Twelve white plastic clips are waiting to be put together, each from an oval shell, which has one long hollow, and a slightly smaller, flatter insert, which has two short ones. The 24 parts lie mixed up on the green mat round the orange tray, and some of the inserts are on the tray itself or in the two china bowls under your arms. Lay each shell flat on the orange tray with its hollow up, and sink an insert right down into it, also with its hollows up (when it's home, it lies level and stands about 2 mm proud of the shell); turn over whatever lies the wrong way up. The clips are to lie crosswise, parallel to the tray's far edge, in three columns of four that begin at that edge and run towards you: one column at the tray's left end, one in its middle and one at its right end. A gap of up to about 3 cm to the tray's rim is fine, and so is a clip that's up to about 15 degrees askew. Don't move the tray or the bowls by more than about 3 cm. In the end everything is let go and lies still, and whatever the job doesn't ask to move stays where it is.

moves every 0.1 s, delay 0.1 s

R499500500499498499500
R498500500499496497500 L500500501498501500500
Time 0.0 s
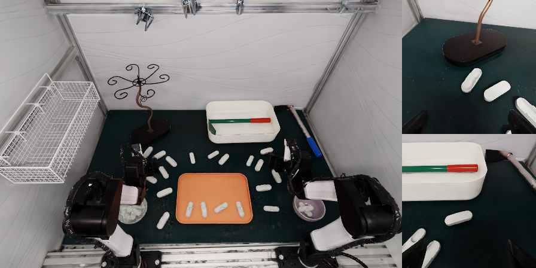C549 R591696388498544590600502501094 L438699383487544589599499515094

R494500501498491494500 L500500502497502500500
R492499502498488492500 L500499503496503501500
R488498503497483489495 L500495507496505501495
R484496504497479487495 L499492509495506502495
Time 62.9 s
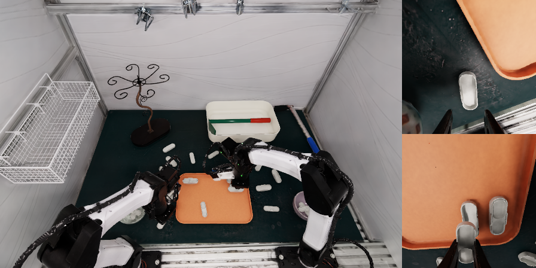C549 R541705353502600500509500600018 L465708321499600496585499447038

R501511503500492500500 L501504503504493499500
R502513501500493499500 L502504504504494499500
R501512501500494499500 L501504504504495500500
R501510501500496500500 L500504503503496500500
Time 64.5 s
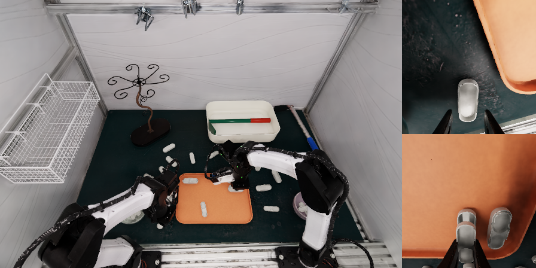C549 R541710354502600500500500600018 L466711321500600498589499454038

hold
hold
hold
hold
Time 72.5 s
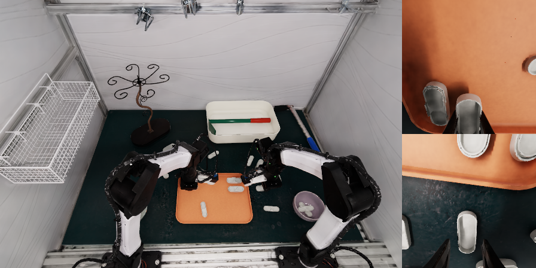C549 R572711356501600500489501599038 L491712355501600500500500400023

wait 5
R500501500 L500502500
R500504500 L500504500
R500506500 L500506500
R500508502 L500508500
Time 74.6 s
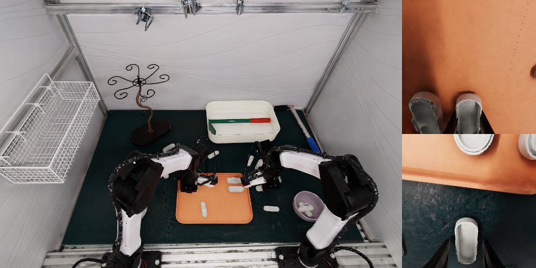C549 R572715356501600500489500599038 L491716354500600499500499400023

L501501501
L501501501
hold
R500500500500500500479 L501500501501500501514
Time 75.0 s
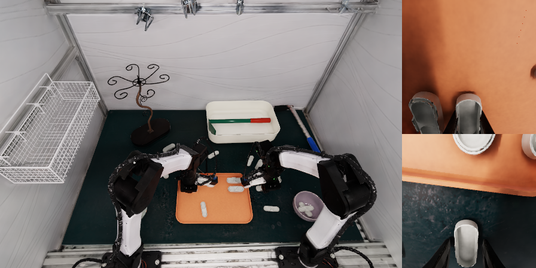C549 R572716356501600500489500599038 L491716354500600499500499400023

R500500500500500500479 L500500500501500501510
R500500500500500500488 L500500501501500501506
R500500500500500500495 L499501503
R500500500500500500495 L499501502
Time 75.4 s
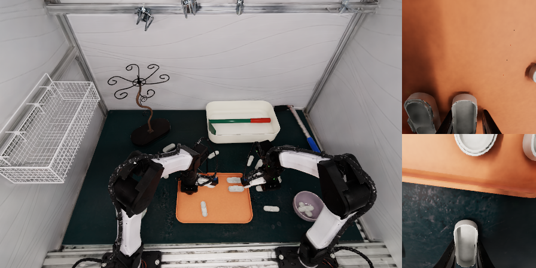C549 R572716356501600500489500599023 L491716353500600499499499400034

R500500500500500500495 L499500502
R500500500500500500505 L499500502
L499500501
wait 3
L499498500
L499496499
L499489499
L500481500
L500472499500497500500
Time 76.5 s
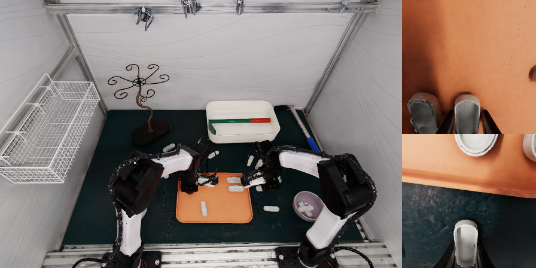C549 R572716356501600500489500599023 L491716354499600500500500400034

L502463499500495499500
L503459497500490499500
L503457495501486498500
L505461491501480498505
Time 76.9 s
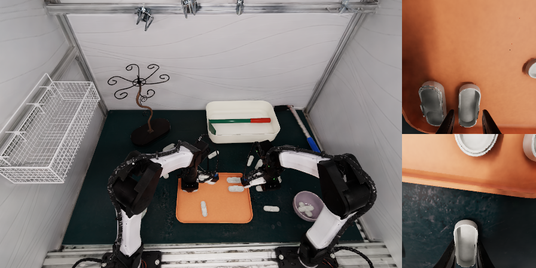C549 R572716356501600500489500599023 L492710355498600499507499400034

L505467488501476498505
L507474486501473498500
L508478485501471498500
L510480485501470498500
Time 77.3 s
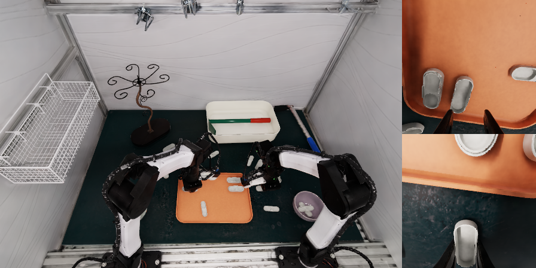C549 R572716356501600500489500599023 L494706351498600499530500405037

L509482483501469498500
L509484482501469498500
L508484481501469498500
L508485481501469498500
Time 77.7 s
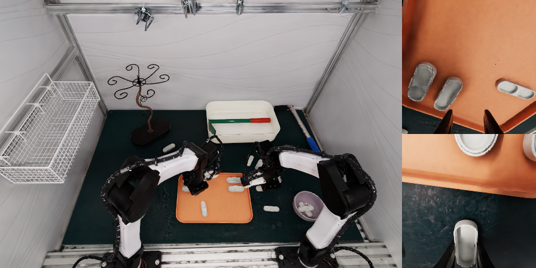C549 R572716356501600500489500599023 L497706347498600499555501417037

L508485481501468498500
L508485481501468498500
L508485482501468498500
L508485482501468498500
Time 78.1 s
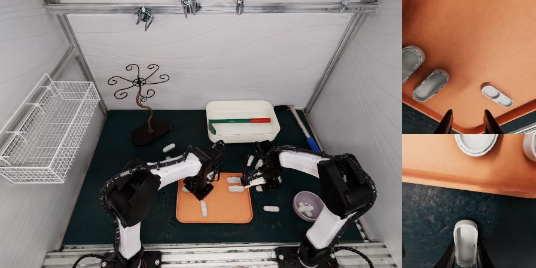C549 R572716356501600500489500599023 L501706342497600499577502436037

L508486482501468498500
L507486482501468498500
L507486482501469498500
L506487485501469497500
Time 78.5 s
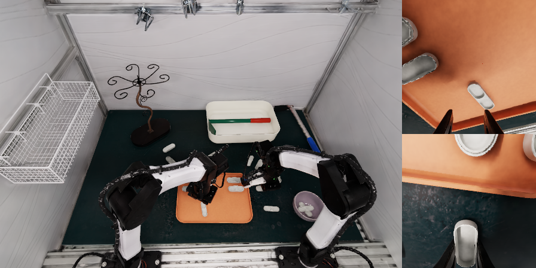C549 R572716356501600500489500599023 L504706337497600499592502460037

L505489486501468497500
L504493489501468497500
L504497491501469497500
L504500494502473497500
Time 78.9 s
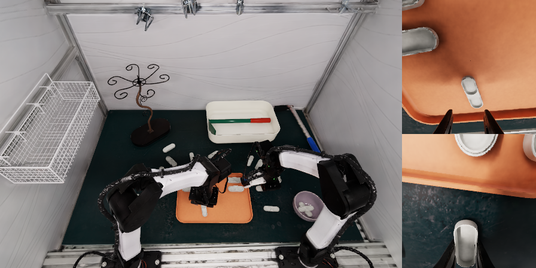C549 R572716356501600500489500599023 L505707334497600498599503489037

L503501496502478497500
L503501497501483497500
L502498498501488498500
L502499499501491498500
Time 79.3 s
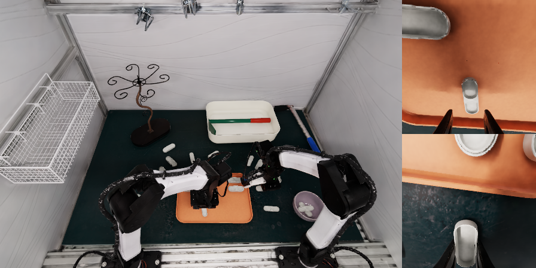C549 R572716356501600500489500599023 L505710333498600499600502508037

L501501498500493499500
L500503497500494499500
L499502497499495500500
L499502497499497500500
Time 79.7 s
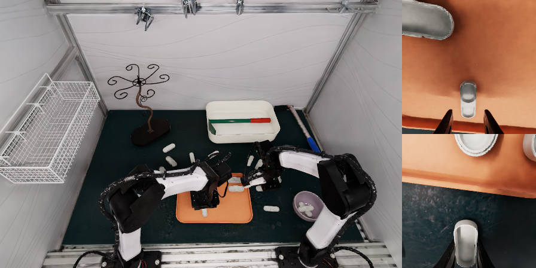C549 R572716356501600500489500599023 L506711334500600500599500514037

L499502497
L498500497
L498499496
L498498497
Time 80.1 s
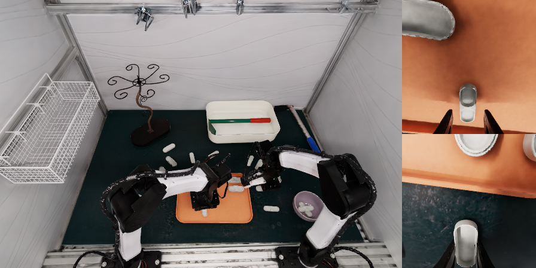C549 R572716356501600500489500599023 L506712334500600501599500516037

L498497496
L498498496
L497498496
L497497496
L497498496
L497498497
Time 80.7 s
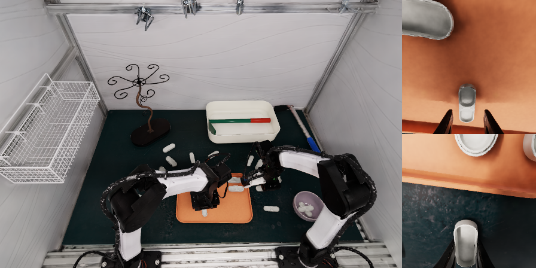C549 R572716356501600500489500599023 L506712333500600500599500516037

L498498498
L499497499
L500498500
L501498500
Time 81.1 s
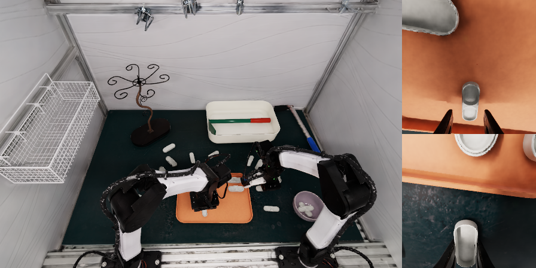C549 R572716356501600500489500599023 L505712333499600499599501516037

L501498501
L501498501
L501498501
L501498501
L501498501
L501498501
L501498501
L501498501
L501498501
hold
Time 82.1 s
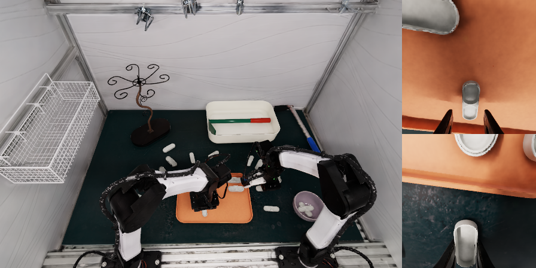C549 R572716356501600500489500599023 L505712333499600499599501516037

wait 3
L501502501
L501504501
L501506501
L501508501
L501510501
L501511501
L501513501
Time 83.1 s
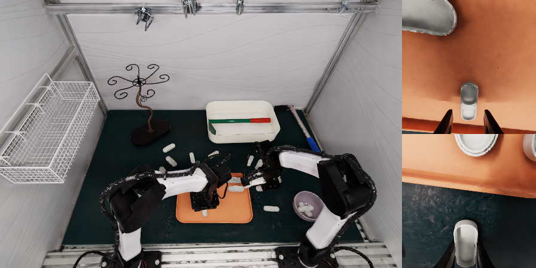C549 R572716356501600500489500599023 L506712333500600500599500516037

L500514501
L499514500
L499513499
L499512499
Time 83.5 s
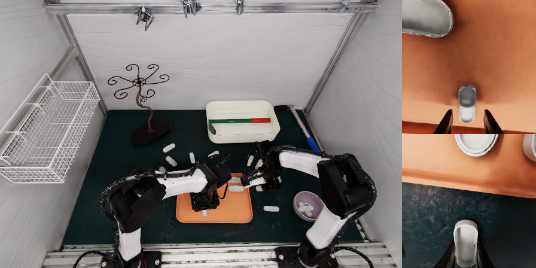C549 R572716356501600500489500599023 L506713333501600501599499516037

L499511499
L498512499
L498512499
L498511499
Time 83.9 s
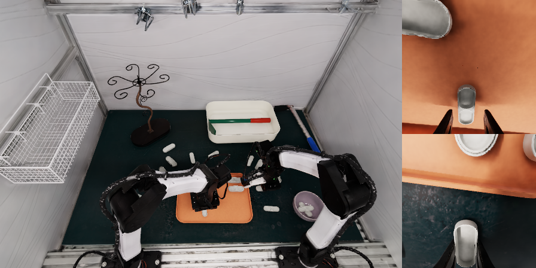C549 R572716356501600500489500599023 L506714333501600500599499516037

L498507499
L500502500
hold
hold
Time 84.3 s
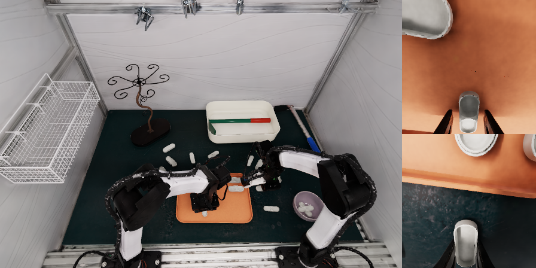C549 R572716356501600500489500599023 L506716333500600499599501516037

L500499501500500500474
L500499501500500500474
L500499501500500500486
L500499500500500500495
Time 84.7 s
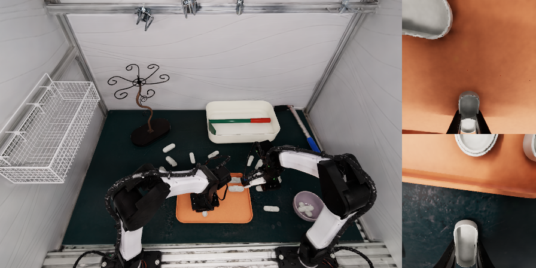C549 R572716356501600500489500599023 L506716333500600499599501516018

L500499500500500500495
L500499500500500500495
L500497500500500500505
L500495500
L500488500
L500481500
L501472501501503499500
L501465503501506499500
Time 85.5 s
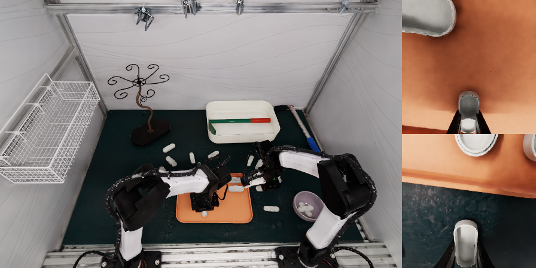C549 R572716356501600500489500599023 L505714333498600498599502515018

L499462504501511498500
L498462505501515498500
L494470506501521499500
L491476508500525499500
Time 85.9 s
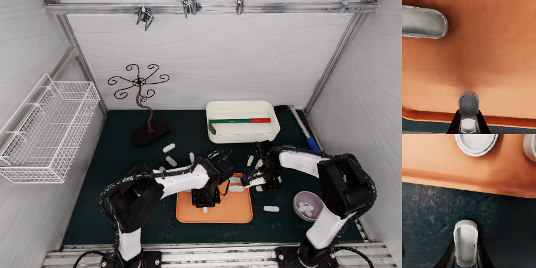C549 R572716356501600500489500599023 L506706334499600499600501503018

L489483510500527499500
L490485513501529499500
L491486515501530498500
L492487517502531497500
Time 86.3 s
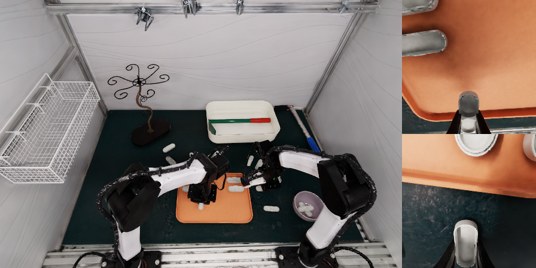C549 R572716356501600500489500599023 L503705337497600497598502478018

L491488518502532497500
L491489518502532497500
L492489518502532498500
L492490519502532498500
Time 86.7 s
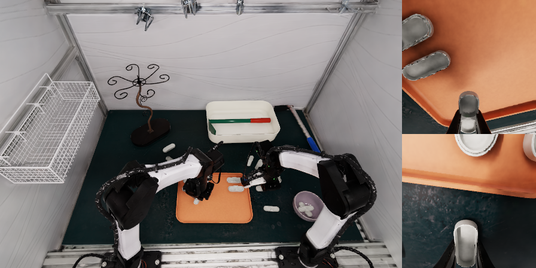C549 R572716356501600500489500599023 L499704341498600498588500452018

L492491519502532498500
L491493519501532499500
L490494519501532499500
L491496519501532499500
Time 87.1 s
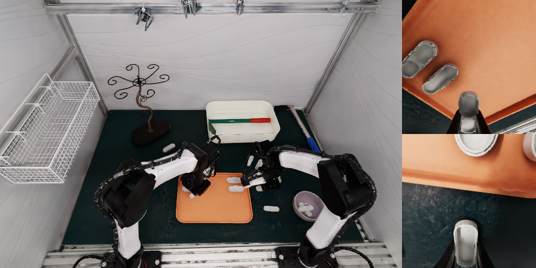C549 R572716356501600500489500599023 L497702347500600499570499429018

L490497517501532500500
L491497517501532500500
L493498516501532500500
L493499515501532499500
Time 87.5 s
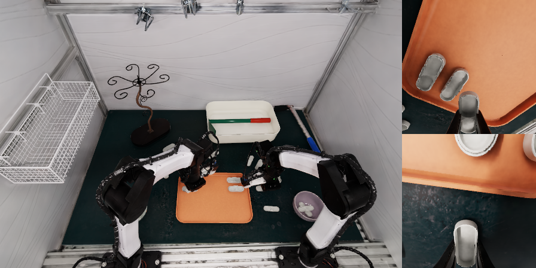C549 R572716356501600500489500599023 L494703351500600499547499412018

L495503513501532499500
L496507511501532499500
L499510510501528499500
L500511508501523499500
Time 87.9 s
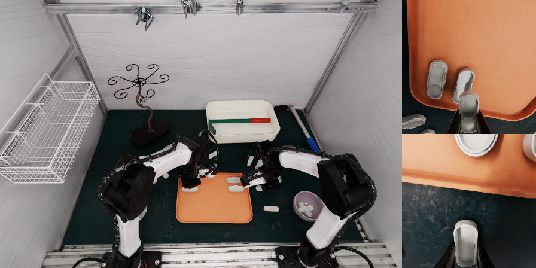C549 R572716356501600500489500599023 L492704353499600499520499402018

L500511506501518499500
L499508504501512499500
L498509503501509499500
L498510503501507499500
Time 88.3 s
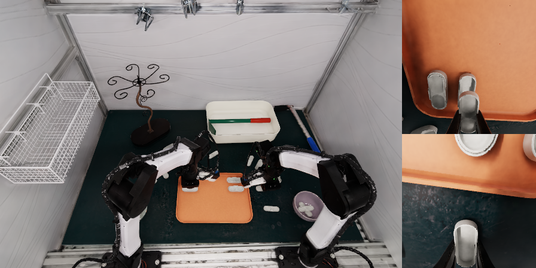C549 R572716356501600500489500599023 L492706354499600499505499400018

L499511503501507500500
L499509503500505500500
L500508503500503500500
L499506502
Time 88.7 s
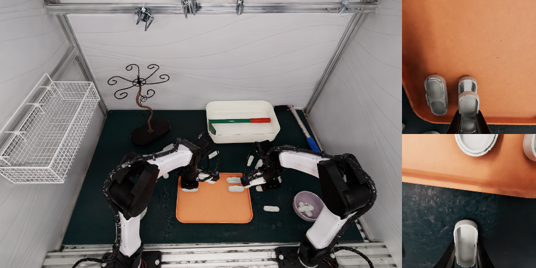C549 R572716356501600500489500599023 L492709354499600499500499400018

L499504502
L499503501
L499503501
L498503501
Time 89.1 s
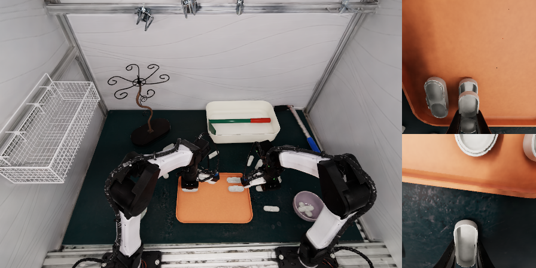C549 R572716356501600500489500599023 L492709354499600499500499400018

L498503501
L498503500
L499502500
hold
hold
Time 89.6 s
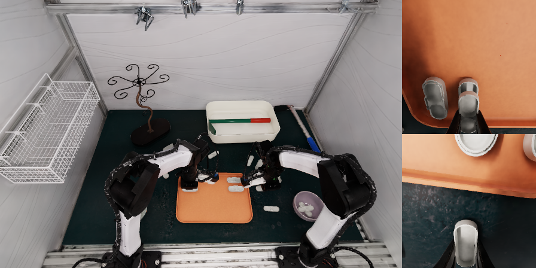C549 R572716356501600500489500599023 L491710354499600499500499400018

hold
L500501500
L500502500
L499503500
L499503500
L499503500
L499503500
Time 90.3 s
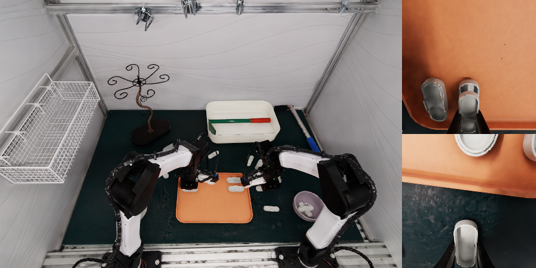C549 R572716356501600500489500599023 L491711355499600499500499400018

L500503500
L500503500
L500502500
hold
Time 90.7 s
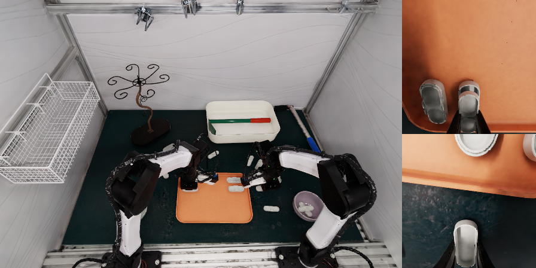C549 R572716356501600500489500599023 L491712355499600499500499400018

hold
hold
hold
L500500500500500499514
L500500500500500499509
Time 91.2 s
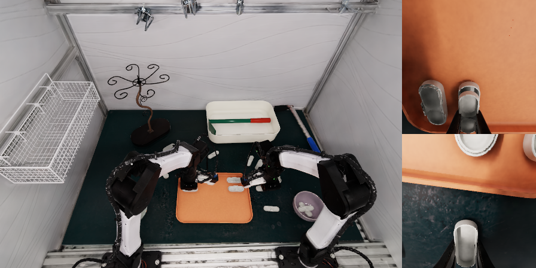C549 R572716356501600500489500599023 L491712355499600499500499400021

L501499500500500499505
L501499500
L502498500
L502498500
